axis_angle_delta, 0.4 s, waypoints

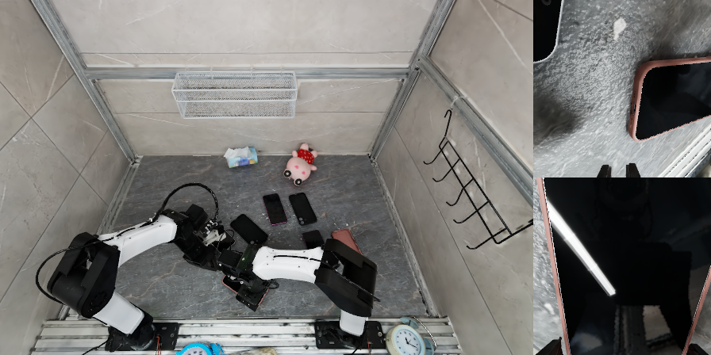R 117 -31 27, -1 -3 -100, 86 -52 0, 72. L 190 118 50, -25 -44 -86, -40 -77 50, 11. Camera -117 -57 888, 64 -1 -77, -1 -100 0

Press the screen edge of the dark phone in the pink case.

right position: 0.0 -0.2 -0.7; rotation: -0.33 0.16 -0.93 0.5; gripper: 7.1
left position: 0.0 0.0 0.1; rotation: -0.52 -0.66 -0.54 0.3; gripper: 1.1
